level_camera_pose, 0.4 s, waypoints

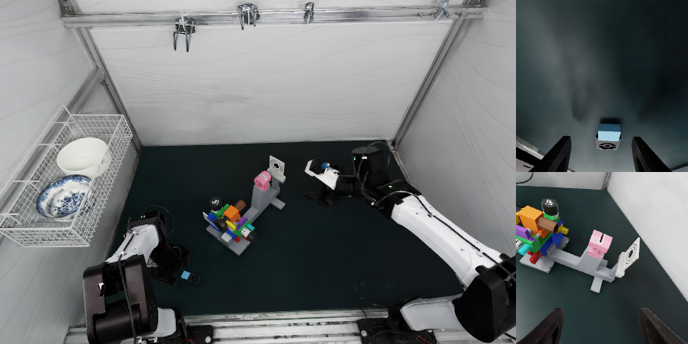R 153 628 480, -71 52 47, 38 -28 88, 71. L -246 845 296, 19 98 -9, 31 3 95, 60. Camera 875, 0 77 64, 100 1 0
R538657370429552547538472588071 L439711324519598491531503595060

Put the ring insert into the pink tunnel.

R538657370429552547538472589072 L439714325519598494532500595059
